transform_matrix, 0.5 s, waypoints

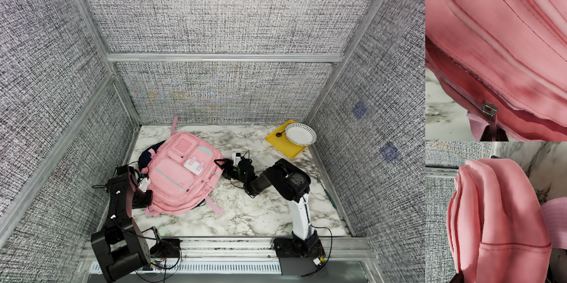R 386 36 67, 58 78 -21, -6 -22 -97, 55. L 164 361 82, 7 -9 -99, 5 -99 9, 5. Camera -127 65 886, 64 0 -77, 0 -100 0
right matrix: 0.811 -0.061 0.582 0.386 -0.580 -0.219 0.785 0.036 0.079 -0.974 -0.213 0.067; gripper: 0.055
left matrix: 0.996 0.051 0.068 0.164 0.058 -0.994 -0.091 0.361 0.063 0.094 -0.994 0.082; gripper: 0.005

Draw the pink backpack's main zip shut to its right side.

right matrix: 0.811 -0.082 0.580 0.385 -0.581 -0.232 0.780 0.035 0.071 -0.969 -0.236 0.062; gripper: 0.015
left matrix: 0.926 0.372 0.061 0.124 0.375 -0.926 -0.047 0.291 0.039 0.067 -0.997 0.082; gripper: 0.000
